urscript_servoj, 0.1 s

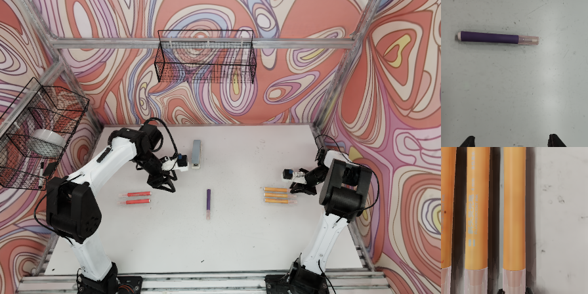R joints -23 122 83 -62 -28 -110, 350 -363 17, 3 50 -87, 100 -8 -1, 15. L joints -18 106 92 -76 32 69, 305 113 154, -15 -51 -85, -98 0 18, 49. Camera -120 -54 878, 63 -1 -77, -1 -100 0
servoj([-0.3928, 2.1218, 1.4514, -1.0854, -0.4843, -1.9262]) # right
rq_move(212) # right
servoj([-0.3138, 1.8486, 1.6115, -1.3201, 0.5498, 1.2058]) # left
rq_move(118) # left

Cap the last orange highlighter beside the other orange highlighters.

servoj([-0.3936, 2.1218, 1.4512, -1.0854, -0.4843, -1.9262]) # right
rq_move(174) # right
rq_move(115) # left
